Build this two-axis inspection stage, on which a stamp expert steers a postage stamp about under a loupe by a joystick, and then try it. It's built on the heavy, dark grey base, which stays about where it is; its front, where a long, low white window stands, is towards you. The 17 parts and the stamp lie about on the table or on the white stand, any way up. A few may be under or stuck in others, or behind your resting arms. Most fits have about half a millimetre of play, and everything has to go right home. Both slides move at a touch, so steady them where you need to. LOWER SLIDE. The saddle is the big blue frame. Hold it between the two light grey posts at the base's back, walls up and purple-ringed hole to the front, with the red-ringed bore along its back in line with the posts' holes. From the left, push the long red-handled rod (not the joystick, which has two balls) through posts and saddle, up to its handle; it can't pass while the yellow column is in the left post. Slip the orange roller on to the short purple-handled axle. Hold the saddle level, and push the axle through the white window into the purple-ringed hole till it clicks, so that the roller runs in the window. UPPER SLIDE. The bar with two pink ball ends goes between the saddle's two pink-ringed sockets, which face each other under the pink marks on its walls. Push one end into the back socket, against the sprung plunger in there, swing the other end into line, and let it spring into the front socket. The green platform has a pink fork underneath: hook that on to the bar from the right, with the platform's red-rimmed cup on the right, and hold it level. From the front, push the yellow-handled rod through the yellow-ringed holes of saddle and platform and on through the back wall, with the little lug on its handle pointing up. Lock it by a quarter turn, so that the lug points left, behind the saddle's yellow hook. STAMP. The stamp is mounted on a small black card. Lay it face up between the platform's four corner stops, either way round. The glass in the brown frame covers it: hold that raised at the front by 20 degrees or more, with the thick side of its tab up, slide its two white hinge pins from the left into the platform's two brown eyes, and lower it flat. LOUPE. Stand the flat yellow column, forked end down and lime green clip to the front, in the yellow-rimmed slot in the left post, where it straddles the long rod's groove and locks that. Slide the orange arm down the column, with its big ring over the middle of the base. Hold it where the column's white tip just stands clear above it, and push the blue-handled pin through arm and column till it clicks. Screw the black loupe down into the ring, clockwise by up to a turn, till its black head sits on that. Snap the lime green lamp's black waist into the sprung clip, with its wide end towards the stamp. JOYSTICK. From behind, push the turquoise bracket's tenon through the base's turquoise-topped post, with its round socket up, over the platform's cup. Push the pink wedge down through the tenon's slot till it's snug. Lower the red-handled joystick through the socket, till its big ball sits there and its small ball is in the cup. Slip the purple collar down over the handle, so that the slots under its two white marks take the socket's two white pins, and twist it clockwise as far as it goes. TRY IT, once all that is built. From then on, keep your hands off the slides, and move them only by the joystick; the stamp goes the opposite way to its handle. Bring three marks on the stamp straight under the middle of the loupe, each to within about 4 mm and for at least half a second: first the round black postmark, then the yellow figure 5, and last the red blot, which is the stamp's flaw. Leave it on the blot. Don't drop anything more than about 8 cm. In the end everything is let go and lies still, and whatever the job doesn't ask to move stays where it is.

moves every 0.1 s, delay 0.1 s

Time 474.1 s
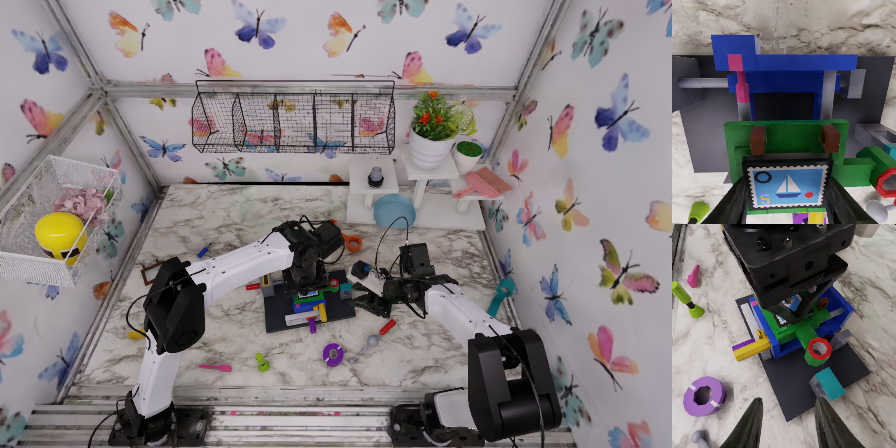C550 R513689348421558521526500597037 L485696355499599514598498520055

L500500500500500500500
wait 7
L500500501498500499500
L499502502497500499500
L500504502495499498500
L500506502494500498500
L501508501493500498500
